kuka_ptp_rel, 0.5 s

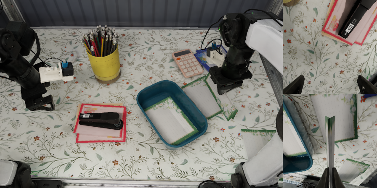R joints 5 92 77 -74 0 -12, 282 -273 142, -1 1 -100, 31 -95 -1, 5. L joints -5 80 66 -69 8 63, 254 262 147, 11 -15 -98, -93 -37 -4, 88. Camera -129 -41 704, 57 3 -82, 2 -100 -2

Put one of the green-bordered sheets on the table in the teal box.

R: PTP_REL {A1 12.13, A2 0.94, A3 1.35, A4 -0.36, A5 0.14, A6 6.92}
R: GRIP(0.0)
L: PTP_REL {A1 3.84, A2 0.60, A3 1.06, A4 -1.40, A5 1.69, A6 1.79}
L: GRIP(89.2)
